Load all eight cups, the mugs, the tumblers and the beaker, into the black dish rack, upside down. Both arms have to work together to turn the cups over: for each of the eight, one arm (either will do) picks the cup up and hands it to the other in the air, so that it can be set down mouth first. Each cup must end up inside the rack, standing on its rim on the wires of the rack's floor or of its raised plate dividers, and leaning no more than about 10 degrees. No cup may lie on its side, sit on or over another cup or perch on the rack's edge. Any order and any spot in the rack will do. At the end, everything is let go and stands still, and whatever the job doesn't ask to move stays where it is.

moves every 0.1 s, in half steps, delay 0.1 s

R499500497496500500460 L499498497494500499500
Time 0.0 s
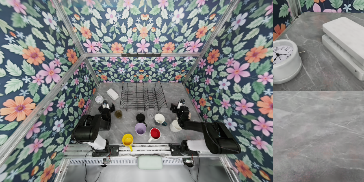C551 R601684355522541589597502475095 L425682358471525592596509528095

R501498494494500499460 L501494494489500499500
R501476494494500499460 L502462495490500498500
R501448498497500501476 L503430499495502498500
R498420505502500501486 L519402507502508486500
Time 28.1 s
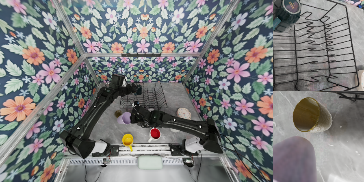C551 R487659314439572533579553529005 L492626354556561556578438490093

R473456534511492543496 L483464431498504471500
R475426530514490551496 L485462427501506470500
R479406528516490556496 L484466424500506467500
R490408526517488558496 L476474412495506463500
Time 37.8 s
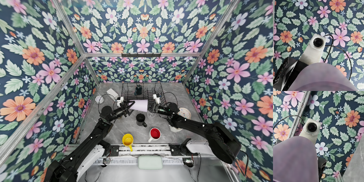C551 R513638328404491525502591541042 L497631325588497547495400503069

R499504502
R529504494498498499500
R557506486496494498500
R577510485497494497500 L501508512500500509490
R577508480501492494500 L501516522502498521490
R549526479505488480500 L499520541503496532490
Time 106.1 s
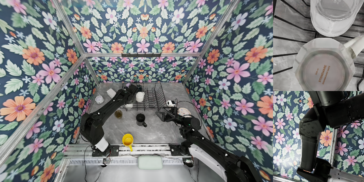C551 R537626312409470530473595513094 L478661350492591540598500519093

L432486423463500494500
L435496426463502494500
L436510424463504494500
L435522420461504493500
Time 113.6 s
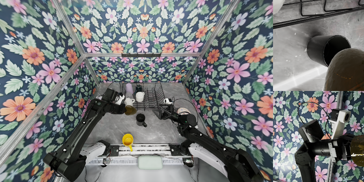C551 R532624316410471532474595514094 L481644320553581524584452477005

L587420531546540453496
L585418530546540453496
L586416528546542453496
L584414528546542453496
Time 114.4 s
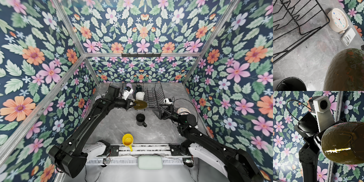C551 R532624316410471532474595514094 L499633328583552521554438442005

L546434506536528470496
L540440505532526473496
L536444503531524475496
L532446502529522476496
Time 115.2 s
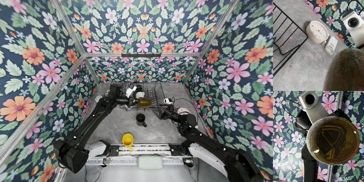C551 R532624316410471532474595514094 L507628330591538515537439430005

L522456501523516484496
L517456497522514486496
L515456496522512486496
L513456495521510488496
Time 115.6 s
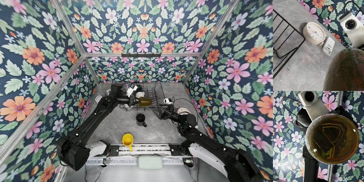C551 R532624316410471532474595514094 L508628331593535513533439428005

L512458497521510488496
L511464496518508490496
L507468499515506491496
L503476499511504494496
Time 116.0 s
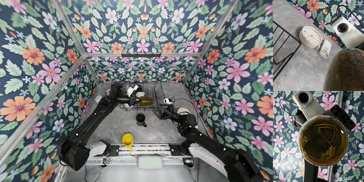C551 R532624316410471532474595514094 L509625330594532511529442424005

L500482500508500497496
L500488500
L498490499
L498492499
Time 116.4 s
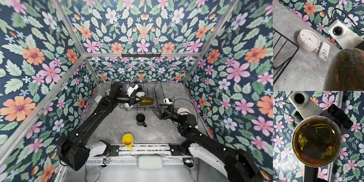C551 R532624316410471532474595514094 L510624330595530511526444422005

L497492501
L497494501
hold
hold
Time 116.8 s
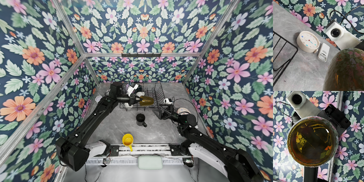C551 R532624316410471532474595514094 L510622330595529511526445421005

L499504502
L498506504
L499506502
L499504502
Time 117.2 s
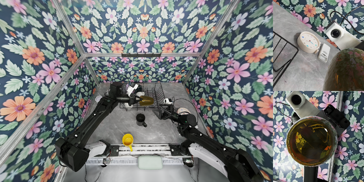C551 R532624316410471532474595514094 L510622330595529512526445421005

L500504500
hold
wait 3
R493492501503496499500
R484484506504494500500
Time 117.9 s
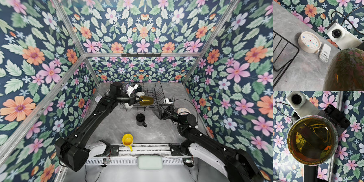C551 R531624316410471531474595514094 L510622330595529512527445421005

R470476513505494498500
R460474515505494498500
R456474519504498500500
R459484527
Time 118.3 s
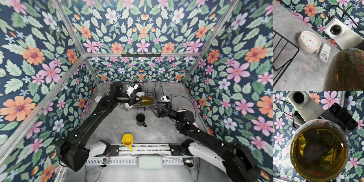C551 R526620318408470527473595514094 L510622330595529512527445421005

R470494528
R478496529501506498500
R484494526503506499500
R485492524503506499500
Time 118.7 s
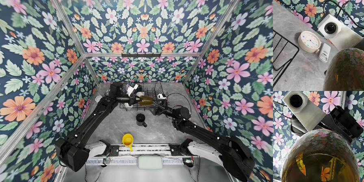C551 R520618322408470526473595513094 L510622330595529512527445421005

R486494520
R491498516
R493498516
R491500516
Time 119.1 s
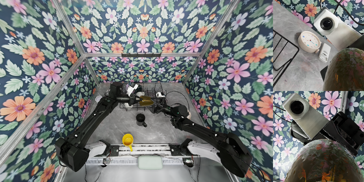C551 R518617323408470526473595513094 L510622330595529512527445421005

R490498517
R492498514
R494500513503502499500
R496502509
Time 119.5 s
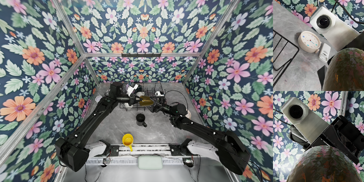C551 R517616325408470526473595513094 L510622330595529512527445421005

R498502508
hold
R502496501
R502496501
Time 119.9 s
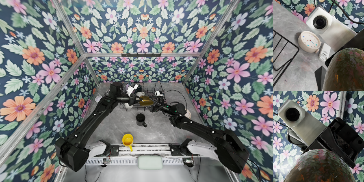C551 R516617326408471526474596513094 L510622330595529512527445421005

R502496501
R502496501
R502496501
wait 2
R501498498502502501460
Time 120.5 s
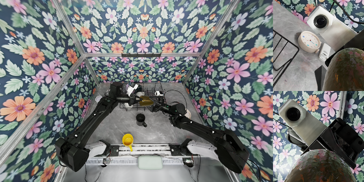C551 R516616326408471526474596514094 L510622330595529512527445421005

R501498498500502500460
R502498501500502500460
R504496502502502501460 L499504502
R504496502502502501460 L499504502
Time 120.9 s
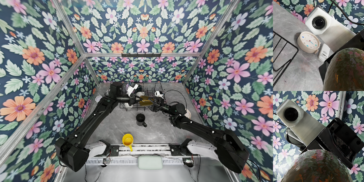C551 R516617326408471526474596514067 L510622330595529512527445421005

R503494499501502503460 L499504502
R503494499 L499504502497500501535
R503496499 L499504502497500501535
R503496499 L499504502499500502523
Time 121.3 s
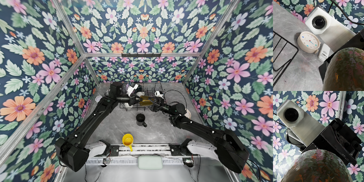C551 R516617326408471527474596514067 L510622330595529512527444421038

R501496498
R502496496
R502498496
L472494494500504500500
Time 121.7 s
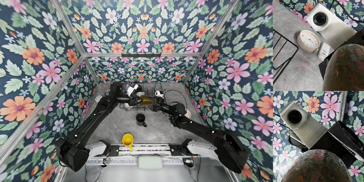C551 R517616326408471527474595515067 L510622330595530511527444422038

L443488485498506499500
L448486483498506499500
R491520509495502487490 L453480478501506498500
R481538522494504475490 L460474473503508497500
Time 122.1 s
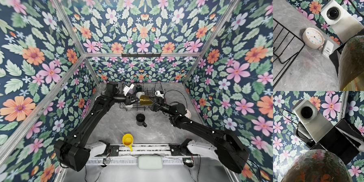C551 R517616326409470527474595515067 L503623331594532513530443424038

R470552537490508460490 L453486463501504507500
R463560547490510449490 L448498459501500516500
R461566551488510444490 L460516442499498526500
R463578551488510440490 L470530440496496533500
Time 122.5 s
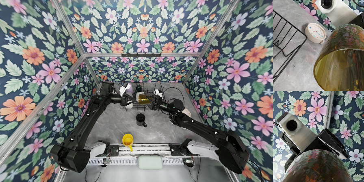C551 R513618330406483531488598516067 L496622328592536513532445423038

R466588550485510436490 L476542443495494540500
R469596548483510435490 L478548446494494541500
R476592544483510435490 L480550447494494541500
R482588540483508435490 L477550450493494543500
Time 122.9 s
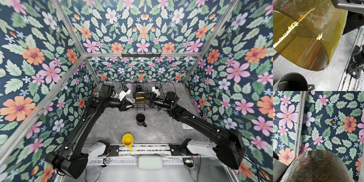C551 R508624337407508536514598514067 L493627320585551514543450425038

R488584536484508433490 L476550452495494544500
R492582532486506434490 L472552454495494544500
R497582525484506433490 L472550456495494544500
R502582525483504435490 L470548455495494544500
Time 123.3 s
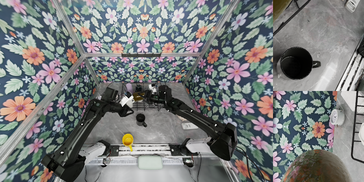C551 R505630345416536541543590510067 L491635312571570512553459426038

R508580521483504435490 L467550456495494544500
R511578518483504435490 L465550457495492544500
R513578515484502433490 L462552458493490543500
R517574512483502435490 L460554458493490543500
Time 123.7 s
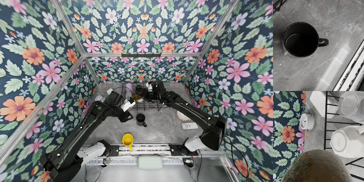C551 R504635350428555542563577506067 L489640306558581511558469425038

R522576510483502435490 L459558459493490545500
R527576508484502433490 L457562459492490547500
R529576504482502433490 L455560460492488547500
R531576503482502433490 L452562460492488547500
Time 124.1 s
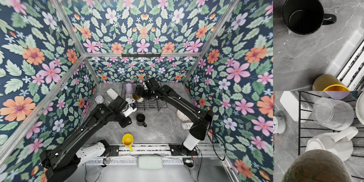C551 R503640356448574543583556504067 L486647299540591509562481424038

R538578500482502433490 L451562462492488547500
R543580498483504431490 L451562462494488548500
R546584495483504431490 L453562463493488549500
R545584492485504432490 L453562463493490549500
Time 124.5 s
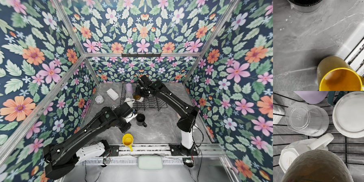C551 R503645359467584543593536502067 L483653293524597507564490424038

R545588488485502436490 L454560470494490546500
R542584486486502443490 L457554474497490540500
R538576484485502451490 L459546479499490535500
R535560485487502461490 L464536483500490529500
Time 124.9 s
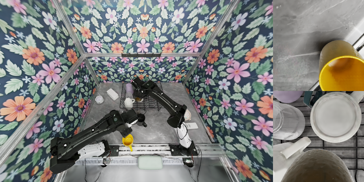C551 R505654361489590542599512501067 L481661288506600505564500424038

R532552484487502470490 L466532489498492523500
R530548478487502476490 L469530490497492521500
R525548479488502479490 L469532490498494519500
R521550479487500481490 L472532489499496517500
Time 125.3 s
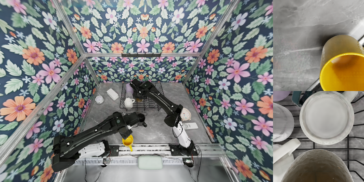C551 R506658361496591541600505500067 L479664287501600505565503424038

R515542481489500486490 L474532490499496517500
R514532484492500490490 L477528492498496514500
R516524485492502490490 L480520495499494513500
R516512485493502490490 L480516495499494513500
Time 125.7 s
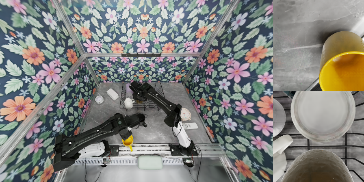C551 R506663361498592539600502500067 L478666286499600504564504424038

R516504485494502493490 L479514497499494511500
R516504485494502493490 L480514495499494511500
R516504485494502493490 L478514494499496513500
R516506483493502492490 L478514494499496513500
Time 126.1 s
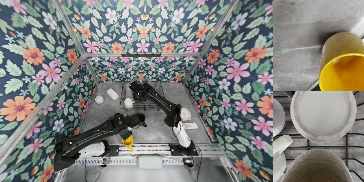C551 R506663361498592539600502500067 L478667286499600504565504424038

R516506483493500490490 L480510495499496511500
R516504485494500493490 L484506497500496509500
R511502490496500494490 L487504499499498506500
R507502494 L492502498
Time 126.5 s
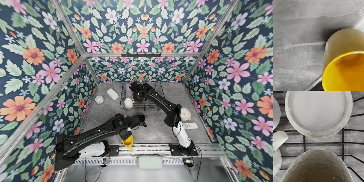C551 R507664359500593537600499501067 L477668286495600504566506425038

R506500496 L496502498
L498500499
hold
hold
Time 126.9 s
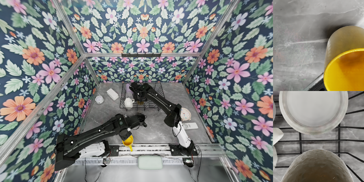C551 R509664359502593536600498500067 L476668285493600504566507425038

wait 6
R491510509505498504490 L501512498501500498500
R485522518507496508490 L502522495502500496500
R485544518507496508490 L503540493
R486554520507496508490 L510546493504500491500
R487560518507496508490 L513550500505500489500
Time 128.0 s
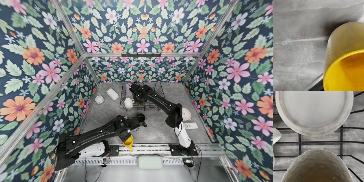C551 R508669359502593536600498501067 L474673284491600502566508425038

R490562517507498508490 L516550503505500489500
R491554516507498508490 L517544506505498489500
R493544515506498507490 L517540506504498491500
R493530515506498507490 L517528506504500491500
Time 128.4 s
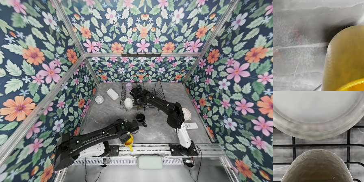C551 R508681358502593536600497502067 L473682283491600502566508425038

R497520512504498506490 L515522505503500493500
R498512508 L512514503502500495482
R502508505 L508510502502500496482
R503502503501500503514 L508506502502500496470
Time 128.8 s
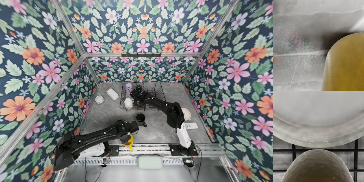C551 R508685359501593538600498502067 L474686283492600503566507425021

R503502503501500503514 L506504501502500496478
R503502503499500502513 L505502498501500498492
R503502503 L503500497500502500493
R504502502 L503500499500500500493
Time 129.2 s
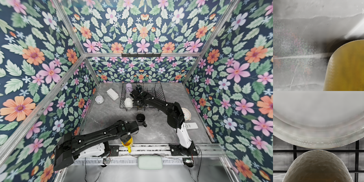C551 R507685359500592538600499502080 L474686284493600504566508425007

hold
R507492494498500499500 L499488502497502501493
R512482488495500496500 L494474504497504503493
R514454480495500496500 L493446515497504503493
R512430473494500495500 L497418525497506503493
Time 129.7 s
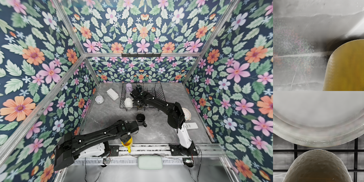C551 R508684359500592538600499502080 L473685284491600503566508425007

R507404470496500500500 L511390549500508496493
R506392468 L518378567502508490493
R511398457490500508500 L525380580508508477493
R513406449487500514500 L534386584515510467493
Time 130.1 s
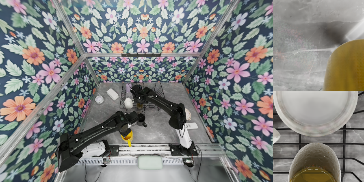C551 R508669358498592539600501502080 L475670293494600504568507427007

R520418441481500522500 L542406572519512458493
R524418443479500528500 L551420561522514451493
R524422447478502534515 L560434552527514446493
R526430453477502536515 L571430552533512438493
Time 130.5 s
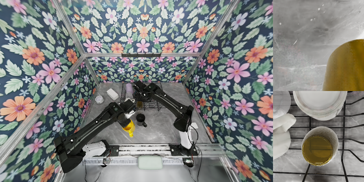C551 R511651351485592535599515503087 L478659305509599512568503427007

R524442452477502536507 L581424554538512432493
R522454446475500535500 L582426555539510430493
R518462447475500535500 L584430556538510432493
R517462448475500535500 L586426557541512429493
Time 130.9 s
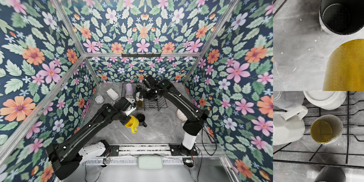C551 R517640346470590531595531500094 L483654310528593523568497426007

R515462452476500538500 L587416560545512426493
R515460454478498538500 L587404560548512423493
R514462456479498541500 L589392560551514422493
R508458458481498542500 L588382558552514420493
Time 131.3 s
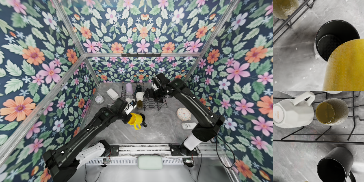C551 R523632339456586525588546495094 L489654315547582531566491426007

R506458459481498542500 L584374556554514419493
R492470474485496533500 L571376546547512431493
R494472475485496533500 L569366542549514432493
R487486485487494523500 L559368536545512441493
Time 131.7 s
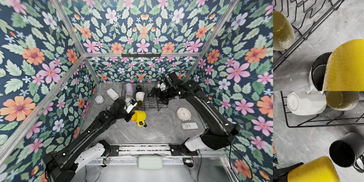C551 R528625333443579522579560490094 L495652320563568539563485424007

R497482479485496528500 L555366534549514437493
R502470472487496534500 L553358533553514432493
R499476478487496529500 L547362526550514439493
R498464475489496533500 L547348526554514435493
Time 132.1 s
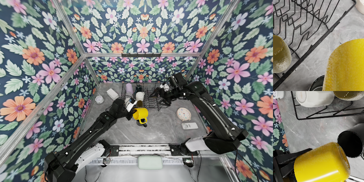C551 R531622330435573519572568486094 L499650324572555543560482422007

R489478486491494524500 L540350518551514442493
R496478480487496529500 L537346519555514437493
R492484488489496524500 L532354512551514446493
R498474481487496529500 L530346511554514439493
